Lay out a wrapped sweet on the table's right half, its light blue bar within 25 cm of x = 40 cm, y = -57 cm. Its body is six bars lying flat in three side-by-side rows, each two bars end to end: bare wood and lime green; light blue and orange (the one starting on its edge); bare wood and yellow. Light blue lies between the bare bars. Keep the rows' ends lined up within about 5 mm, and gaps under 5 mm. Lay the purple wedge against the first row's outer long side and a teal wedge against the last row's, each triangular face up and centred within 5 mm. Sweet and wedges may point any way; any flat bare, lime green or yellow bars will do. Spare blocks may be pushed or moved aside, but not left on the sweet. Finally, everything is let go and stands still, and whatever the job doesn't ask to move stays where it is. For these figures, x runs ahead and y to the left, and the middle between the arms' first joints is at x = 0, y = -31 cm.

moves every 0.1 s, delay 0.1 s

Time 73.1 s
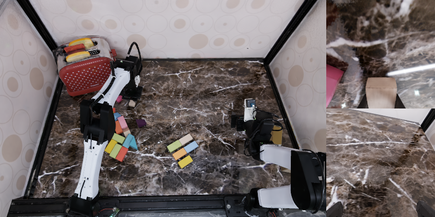C562 R596695351509548587598481500092 L466707370500600501598501479028

L511441497506503498490
L520460482503506499490
L537493453495512501490
L554497446497517500490
L565489448504520497490
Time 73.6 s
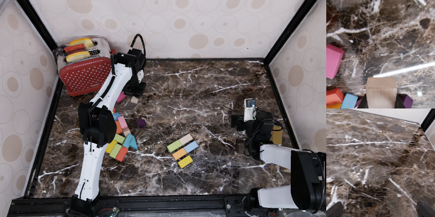C562 R596695351509548587598481500092 L473694364500600502596501472028

L569480457510520493490
L568478461512519492490
L566482462510518492490
L566487459508517492490
L566490456507517493490
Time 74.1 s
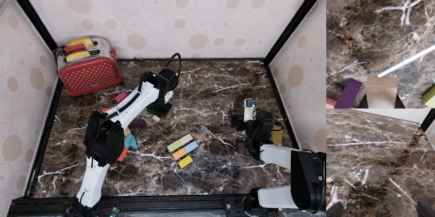C562 R596695351509548587598481500092 L501693342503600504584500446028

L565489454506517493490
L566486454506517492490
L565485454506517492490
L566485455506517492490
L563494458505516493490
